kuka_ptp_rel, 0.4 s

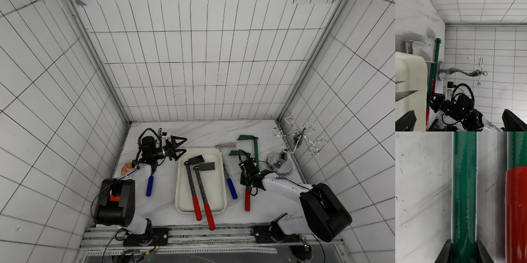R joints 27 81 35 -24 16 36, 264 -225 20, 42 -11 -90, -22 -98 2, 22. L joints -5 90 45 31 60 -77, 371 125 213, 40 -91 -12, 4 -11 99, 91. Camera -106 59 896, 64 -1 -77, -2 -100 -1

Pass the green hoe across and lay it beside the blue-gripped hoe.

R: PTP_REL {A1 -0.15, A2 -0.30, A3 -0.30, A4 0.41, A5 -0.32, A6 -0.21}
R: GRIP(0.0)
L: PTP_REL {A1 0.00, A2 -0.06, A3 0.00, A4 0.00, A5 0.00, A6 0.00}
L: GRIP(91.8)
